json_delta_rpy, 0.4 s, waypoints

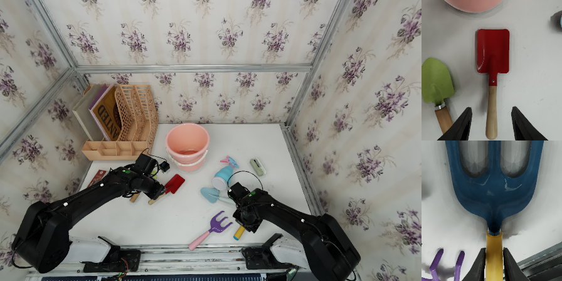R 124 -215 28, -1 -1 -100, -65 -76 1, 20. L 263 160 89, 29 -21 -93, -62 -78 -2, 50. Camera -128 -61 875, 65 -2 -76, -2 -100 1

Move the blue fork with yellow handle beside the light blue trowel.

{"right": {"position": {"x": 2.0, "y": 1.2, "z": -0.4}, "rotation": {"roll": 0.3, "pitch": -0.4, "yaw": 0.0}, "grip": 0.00}, "left": {"position": {"x": -3.9, "y": -1.7, "z": 0.5}, "rotation": {"roll": 0.1, "pitch": 1.7, "yaw": -0.5}}}
